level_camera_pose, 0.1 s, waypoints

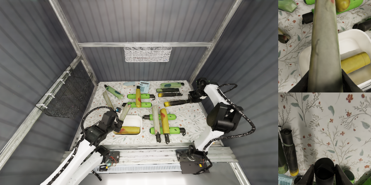R 444 669 447, -3 99 16, 16 16 -97, 33. L -152 643 253, 23 78 58, 93 0 -37, 43. Camera 795, -1 77 63, 100 1 0
R611667362497599516516516403033 L462661313523578558593500463043

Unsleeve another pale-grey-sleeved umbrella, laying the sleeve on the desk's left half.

R610668369495598519515519403000 L456666316518582554595500468005
